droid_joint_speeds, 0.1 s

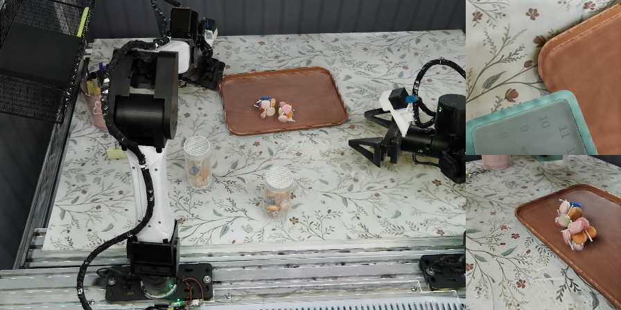R joints 12 79 14 46 -44 -13, 280 -121 119, 51 83 -21, 85 -53 -1, 90. L joints -7 105 74 -19 12 12, 476 212 111, 61 -27 -75, -40 -92 0, 67. Camera -399 182 861, 64 -3 -77, -4 -100 0

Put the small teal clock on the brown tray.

[0.00, 0.00, 0.00, 0.00, 0.00, 0.00, 0.03, 0.03, 0.75, 1.06, -0.74, 0.68, 0.95, 0.72]
